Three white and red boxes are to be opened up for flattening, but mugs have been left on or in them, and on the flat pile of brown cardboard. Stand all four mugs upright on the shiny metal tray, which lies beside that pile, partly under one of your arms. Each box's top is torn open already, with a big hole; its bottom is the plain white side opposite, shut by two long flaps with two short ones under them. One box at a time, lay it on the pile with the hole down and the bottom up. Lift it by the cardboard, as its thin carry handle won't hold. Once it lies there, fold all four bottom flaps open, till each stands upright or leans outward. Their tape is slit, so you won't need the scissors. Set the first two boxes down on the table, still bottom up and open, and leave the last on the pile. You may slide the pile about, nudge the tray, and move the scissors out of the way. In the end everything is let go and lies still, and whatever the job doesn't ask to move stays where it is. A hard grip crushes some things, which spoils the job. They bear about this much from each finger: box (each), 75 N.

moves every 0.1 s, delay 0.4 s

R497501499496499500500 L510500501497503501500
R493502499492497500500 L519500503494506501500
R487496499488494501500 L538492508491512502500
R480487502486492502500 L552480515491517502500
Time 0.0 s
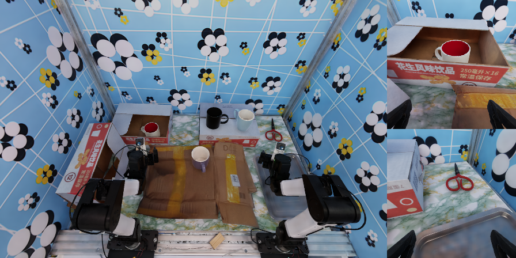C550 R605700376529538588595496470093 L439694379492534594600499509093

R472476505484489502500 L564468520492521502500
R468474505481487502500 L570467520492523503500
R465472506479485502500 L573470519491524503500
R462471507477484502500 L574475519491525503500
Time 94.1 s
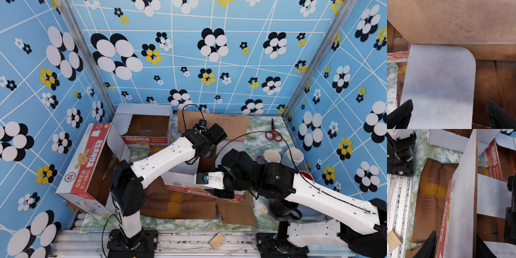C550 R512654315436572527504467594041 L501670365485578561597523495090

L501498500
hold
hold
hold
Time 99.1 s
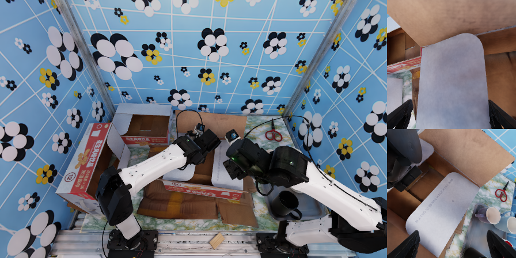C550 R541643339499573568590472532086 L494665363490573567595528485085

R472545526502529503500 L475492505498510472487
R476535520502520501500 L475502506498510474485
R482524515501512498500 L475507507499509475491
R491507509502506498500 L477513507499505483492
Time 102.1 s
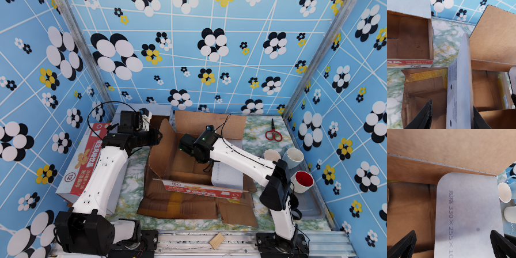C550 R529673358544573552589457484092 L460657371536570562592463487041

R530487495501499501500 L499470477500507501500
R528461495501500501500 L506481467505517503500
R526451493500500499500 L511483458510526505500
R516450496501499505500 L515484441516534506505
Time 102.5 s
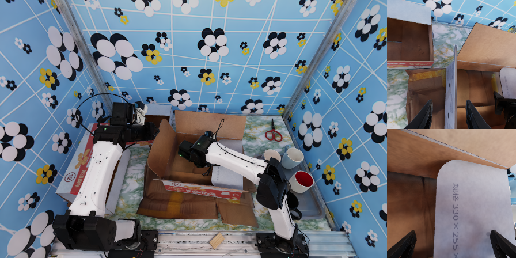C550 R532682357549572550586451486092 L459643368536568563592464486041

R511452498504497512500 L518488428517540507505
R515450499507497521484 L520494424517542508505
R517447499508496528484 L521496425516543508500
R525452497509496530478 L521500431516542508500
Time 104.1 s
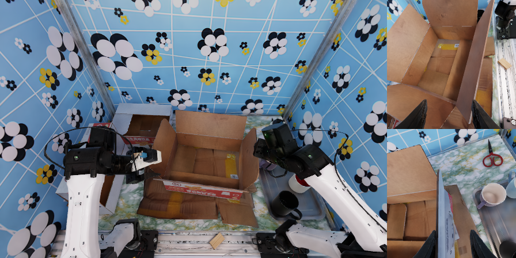C550 R567648348501571570596520478040 L473638322577559525508530405056

R490498474503500500500 L503504490497504501500
R495497489 L501503491497502501500
R499496495502501502500 L501503491496501501500
R503496499502502502500 L501503491496501501500
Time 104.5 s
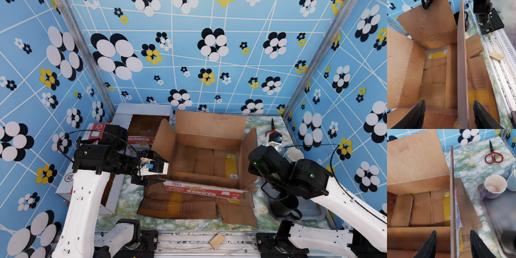C550 R558647332502567575597517482040 L478639319579560513488536407059

R504496500502502502500 L500503491496501501500
R503496500 L500503492496500501500
R502496500 L500503494496500500500
R502496500 L500502496497500500500
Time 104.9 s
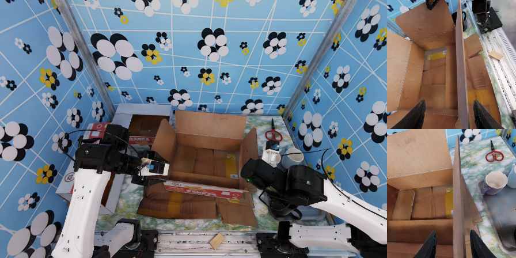C550 R556647329502566575597517482040 L478639319579560513487537408059

R501497499 L500501498
R501497499
hold
hold
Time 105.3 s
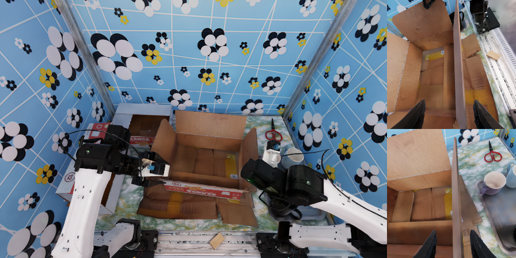C550 R557647329503566575597518481040 L478640318578561511486534407059

hold
hold
R501501500500498501500 L502497496502502493491
R501501500500497503500 L504495492503504487491
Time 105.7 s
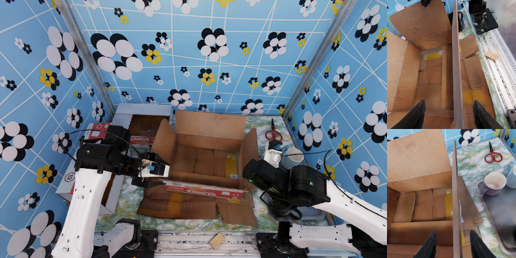C550 R557646329502565576596519481040 L478640318578561510486533407059

R502503501501497504500 L505499491503505484486
R502508501500496503500 L505502491503505484491
R498513504499496501500 L506511499502505488491
R494515507498496500500 L507519507501505491500
R492515508498496500500 L507520512502502494500
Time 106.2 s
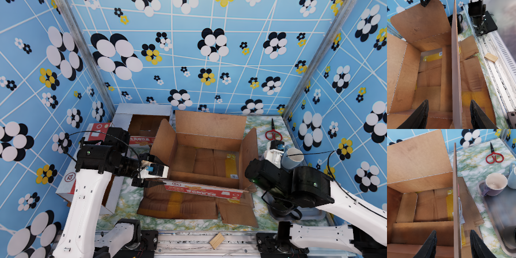C550 R558644329499563578596523482040 L478642317582556510488534407047

R492515507497497500500 L508520515503500496500
R494513504497497500478 L508509514503500497480
R495511503497497500478 L507500512501500497480
R496511502497497500470 L506495507501500497471
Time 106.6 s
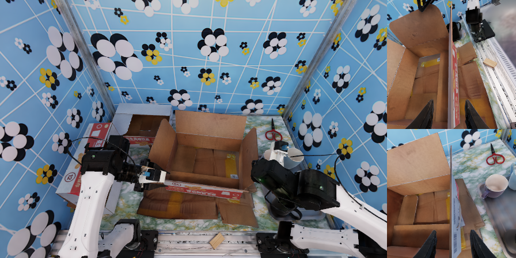C550 R560646331499562578595524482040 L479649316586551506488532406038

R496511501497498499481 L505496503501501498481
R496510501497497499494 L504496501501501498495
R496510500497498499500 L503496501
R499501498496498498500 L502486497499502498500
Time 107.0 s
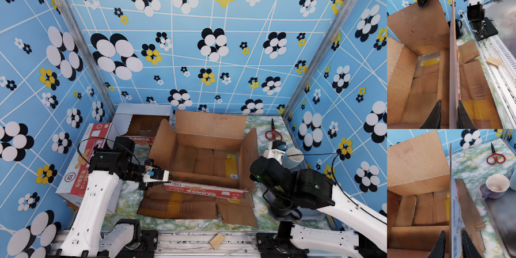C550 R560648332499562578595524482005 L480653319586550506488532406006

R501492496495498496500 L502476494497502498500
R499480497496498498499 L502466497500502498499
R497474499498498500499 L501462500504501498499
R497483499 L501472500504501497499
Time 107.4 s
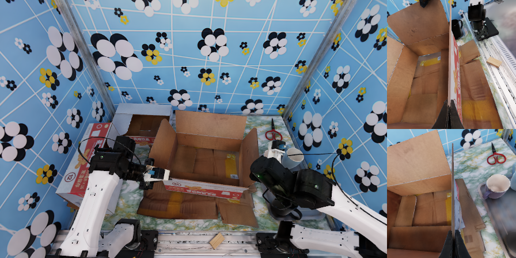C550 R560648332499562578595524483002 L481652319586550506488532406002

R497494499 L501483500504501497499
R496502500 L502491499503502498499
R496503500 L502492500503502498499
R496503500 L502492500503502498499
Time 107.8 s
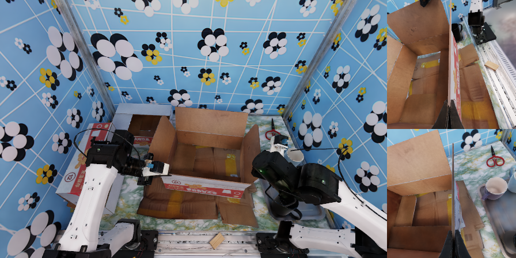C550 R560640332498563578596524483002 L481644320586550505488530405002

R496503500 L501492501504501498499
R496503500 L502492500504501497499
R497503499 L502493500504501497499
R497503499 L502493499503502497499
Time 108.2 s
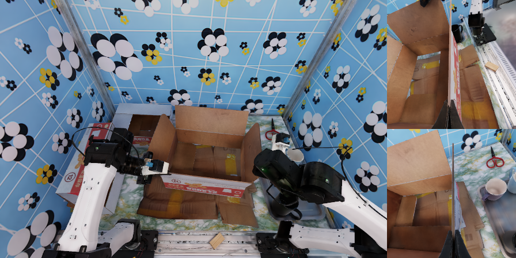C550 R560639332498563578596524483002 L481644320586550505488529405002

R497502499 L502493499503501497499
R497502499 L502494499503501497499
R498502499 L503495499502501497499
R498502499 L503495499501501497499
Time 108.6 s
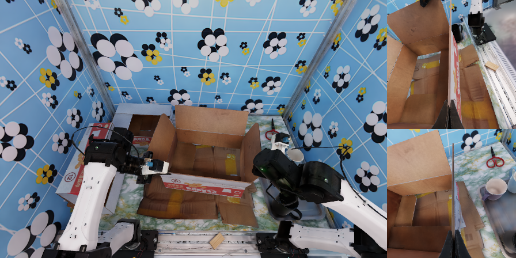C550 R560640332498563578596524482002 L481643320586551505487530405002

R498502499 L503496499500501497499
R498502499 L502496500
R499501499 L502496500
R499501499 L502496500
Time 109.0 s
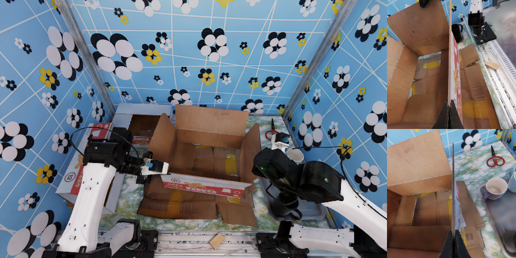C550 R560640332498564577595524482002 L481643319586551505487531406002

L502496499
L502497500
L502497500
L502497500
L502497500
L502497500
L502497500
L501498500
L501498500
L501498500
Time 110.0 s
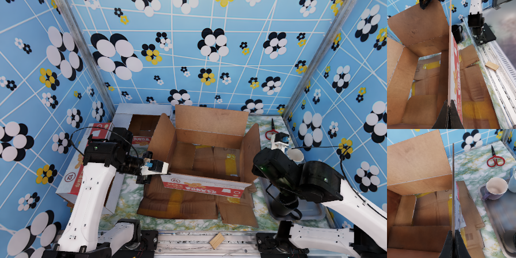C550 R559640332498564577596524483002 L481643319586550505487531406002

hold
hold
hold
R500499507500497499499 L505496511501498499499
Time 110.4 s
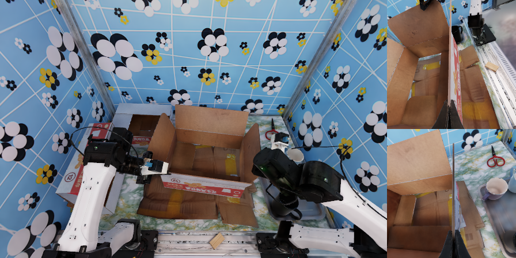C550 R559640332498564577596524483002 L481642319587550504487531406002

R500496514500493499499 L510494521501496500499
R504493528500489499499 L519490535502494500499
R506490537501485500499 L526487547502492500499
R511489546501484500499 L530486554503491501499
R513487551502484500499 L533486558503491502499
R517487555502485500499 L535486560504491503499
R521486557503487500499 L535487561505491504499
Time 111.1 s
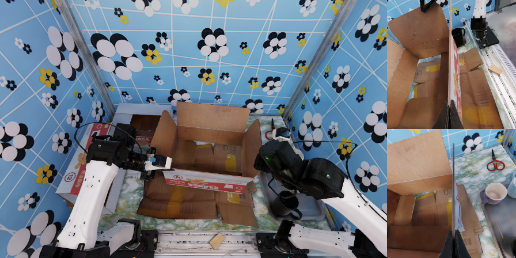C550 R564638340497564577596523485002 L486640325588548505489530405002

R523489559503488500499 L535490561506491504499
R525491561504489500499 L536493561506491504499
R528490561505490500499 L536495561507491504499
R529491563506491500499 L537498562508490504499
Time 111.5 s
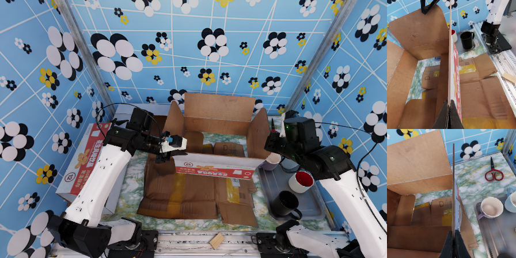C550 R575636357494565576596523487002 L497637340588548505491528404002

R530495564507492500499 L536503563509490504499
R530498565508492500499 L536507563509490504499
R531501564508493500499 L536511563509490504499
R532503565509493499499 L536513563509489504499
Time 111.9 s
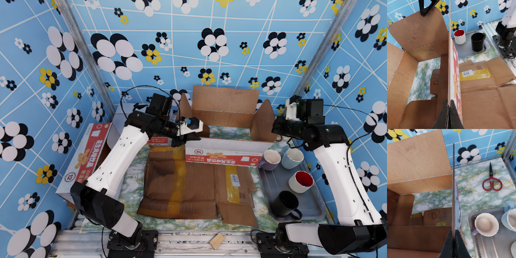C550 R586637375491568573597524489002 L510636356587549506492526404002

R532505564509493499499 L535517562508489505499
R533507564508493500499 L535519561507489505499
R530505557508495500499 L530519556507491505499
R527504550507496501499 L525519549506492505499
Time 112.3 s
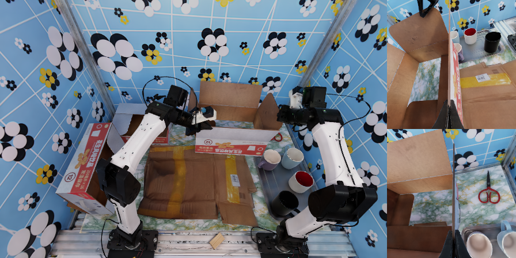C550 R597643393489569571597524491002 L522641371586550508494526404002

R520502538508498500499 L518516539507493504499
R516500532509498500499 L513513533508493503499
R512506525510498499499 L510517528510493502499
R512510525513498499499 L511520529513493500499
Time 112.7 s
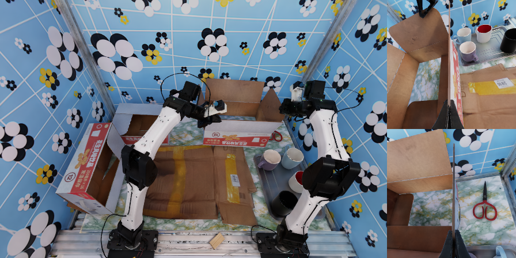C550 R608650410488569571597524494002 L533647387586550510495526404002

R510521523512499499499 L509531526513493500499
R508526519512499499499 L507535521513493501499
R506520510509499500499 L502528513510493502499
R504512505507499501499 L499520508507493503499
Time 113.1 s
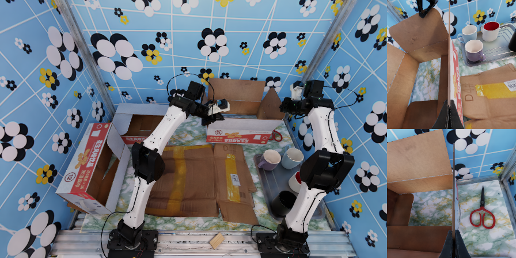C550 R610655416488568572597524494002 L536653392586550510496527404002

R503512506505499501498 L499517509507493505499
R503517505502500501498 L498521509506493506499
R503516506 L499519510506493506499
R503515507 L499517510506493507499
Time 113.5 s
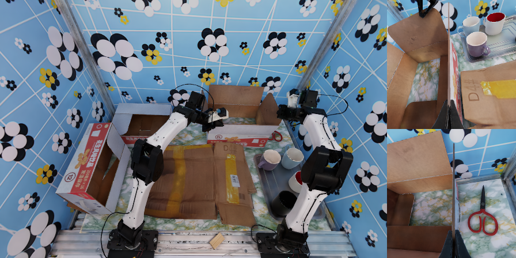C550 R611665417487566574597524495002 L536665393587549510496528404002

R503515508501500501540 L499515511506493507531
R503515508501500501540 L499515511506493507531
R505513507500502502540 L498517512505491508521
R509505506501505502515 L493521516503487510500
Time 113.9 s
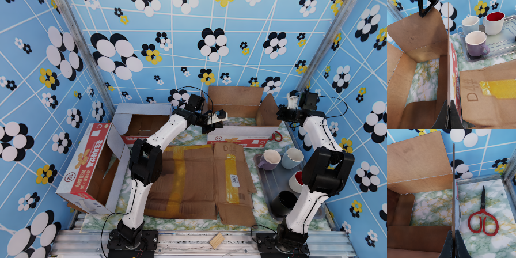C550 R611666416487565575597524496002 L536666392587548510496527404002

R510499505502505502507 L490520518502486510500
R508497504502505502500 L489515520503486510500
R506499502501504502500 L489510520504486509500
R505501500500504502500 L490508519503487508500
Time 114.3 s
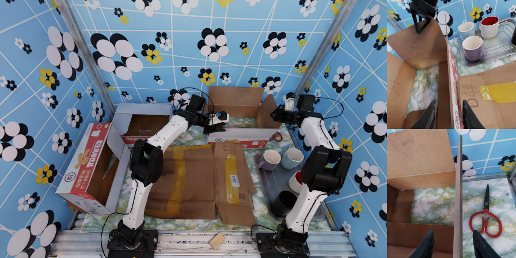C550 R610670417484566573597523501054 L539666390589545506491531405032

R505502499499503501500 L491508513503489507500
R505501499 L492507506503491506500
R504500499 L493505504503493505500
R502500499 L495503506503494504500
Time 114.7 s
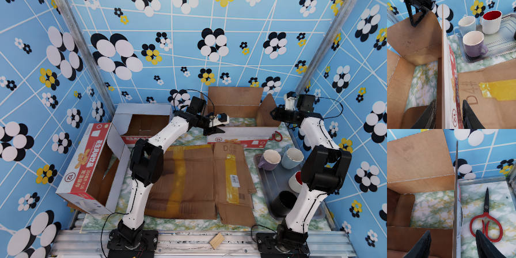C550 R610670418485564575597524499054 L538669391587548510494530405032

L497501508503495504500
L497503508503495504500
L497503508503495504500
L497503508503495504500
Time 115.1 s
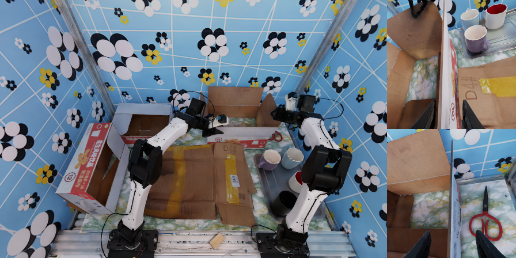C550 R611670418486564575597525497054 L537670391586550513497531405032

L497502507502496503500
L498501505502497502500
L498500503
hold
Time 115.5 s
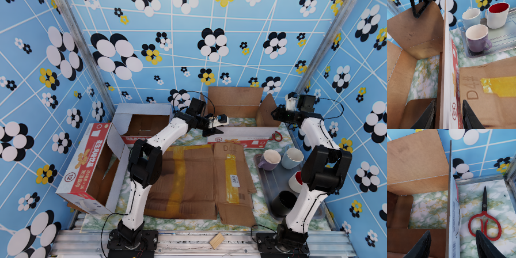C550 R612670418486564575597525497054 L537670392585551515498532405032

hold
hold
R499498501
R500498501
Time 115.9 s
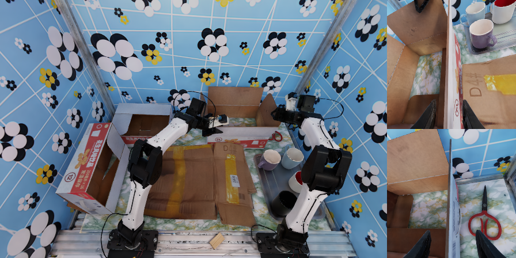C550 R611670418486565575597525497054 L536671393583553518500533406032

R499498501
R500498501
R500498501
R500491495499500500500 L496494496497501501500
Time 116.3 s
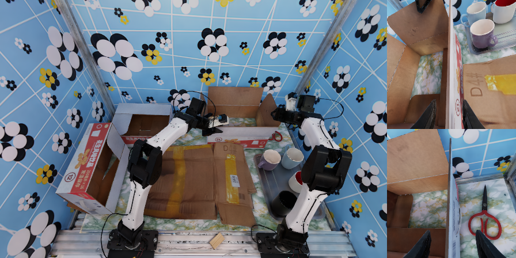C550 R611670418486565575597525497054 L536670393583552519500533406032

R499484490497499501500 L492486493496501502500
R499470484496499501500 L487472490495501502500
R500460480497499501500 L485459489496502501500
R497458476499495499500 L483456495498497499500
R493460472502491498500 L481460502499493498500
R480466458504479495500 L474472509497482497500
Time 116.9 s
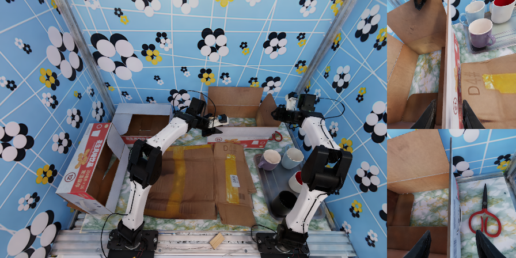C550 R611667417486566573597525496054 L535669392582555517499530405032

R468469446506468492500 L469481517494472496500
R458478430505460490500 L459491519490463497505
R452487419503456490500 L453494521488457497505
R451496415502455490500 L450498520487455497505
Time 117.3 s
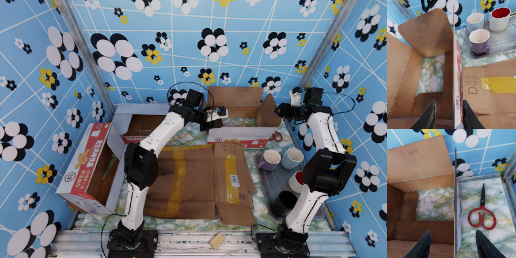C550 R611658411483567572597523501054 L531655391583552521504531405032

R453502414502455491500 L448501518487454498500
R455509415502456491500 L447502516487454498500
R456513416501457491500 L445504515487454499500
R459516421501461492505 L444506513487454499505
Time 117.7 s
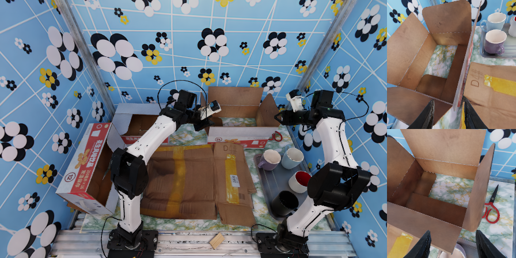C550 R600652390465568565592512538054 L519653392572555543537521410037

R461516426501464493505 L442508511486454499505
R467512443500473496500 L441511508486455499505
R473507460499482500500 L441512507487455500500
R483503476499490502500 L440512506489454500500
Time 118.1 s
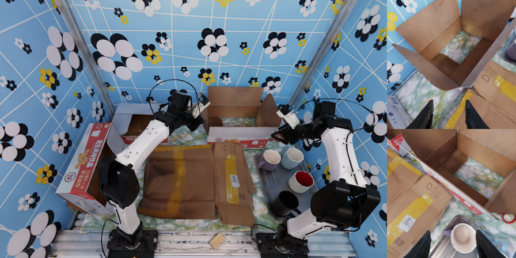C550 R590654370452572550575503567055 L508651393554559560567512427040

R488503484498495503500 L440509505491454500500
R491501487498496503500 L440506506493454499500
R491500488499497504500 L439505507495454499500
R491500489499497504500 L439511507495454499500
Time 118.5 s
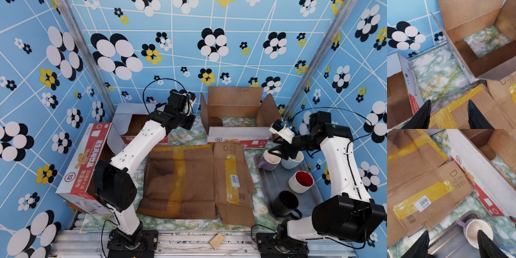C550 R583657356447575539557497582059 L494653394529567569591504458045

R491500489498498504500 L440519507495454500500
R492498491499498503500 L441528507495454501505
R494498494499499503500 L441532506495454502505
R496499496 L439534505497454502500
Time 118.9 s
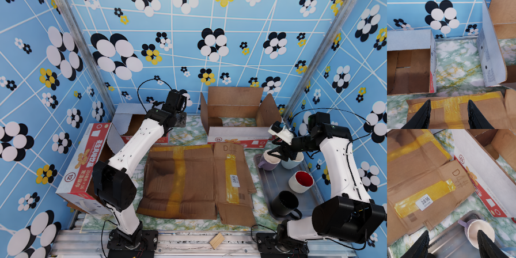C550 R582658354446576537555497584059 L477653394499571571600499502045

R499501499 L438533505499453503500
L437535502500453504500
L438536501500454504500
L438538497499454505500
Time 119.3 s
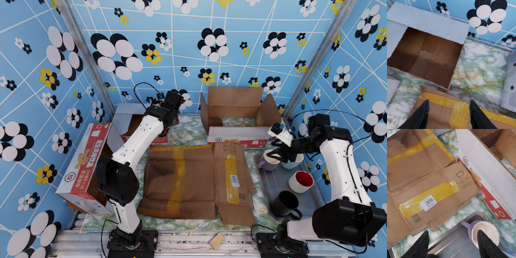C550 R581658352444574536553499584059 L463660396474574562591497542049

L438537496498454505500
L442536493497454506500
L446536490497455506500
L456533486497458507500
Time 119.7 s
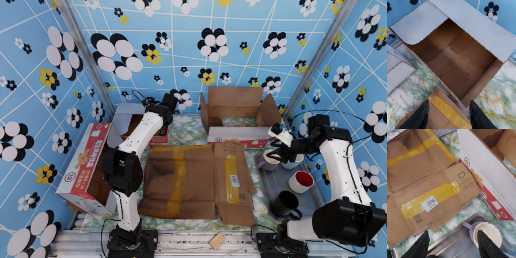C550 R580658352443574536553500585059 L447671397451575545564496576049

L464531484496461507500
L474525491496472507500
L480521498495482506500
L484514495493490507500
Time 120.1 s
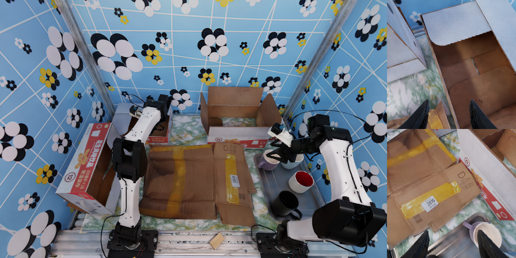C550 R580658352443574536553500585059 L434681400438575522526493596049

L486509492493495507500
L487508488491497507500
L487508488491498507500
L487507489491498507500
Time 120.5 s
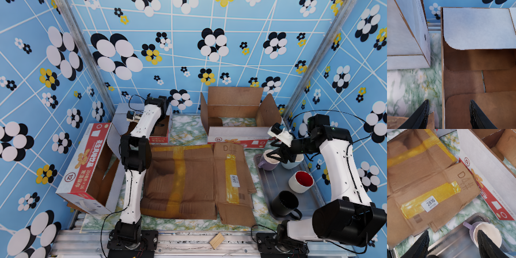C550 R580658352443574536553500585059 L431686402435575511504489599049

L487507490491498507500
L488508491492499506500
L491507494494499504500
L495503496496500503500
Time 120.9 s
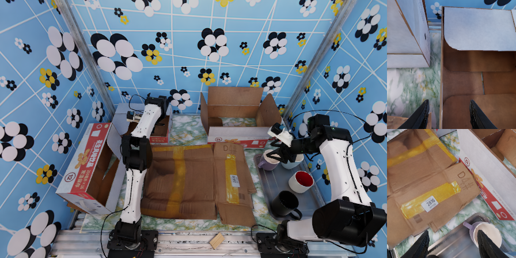C550 R580658352443574536553500585059 L430686402435575510503489599049

L499502497
L501502499
L502501501
L502500501
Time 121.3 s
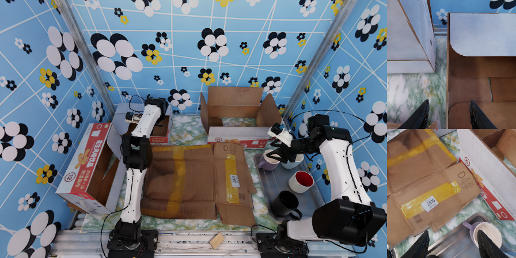C550 R580658352443574536553500585059 L427687399431572504502495600049

L502500502
L502499502
L502499502
L502499501
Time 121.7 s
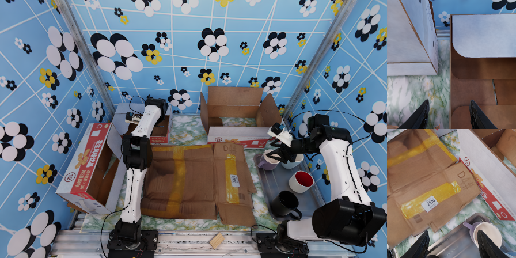C550 R580658352443574536553500585059 L427688399430571503502498600049

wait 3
L499506504503500499500
L497512508505501498500
L493522510506502498495
L490522511508502498495
L489514509509501498482
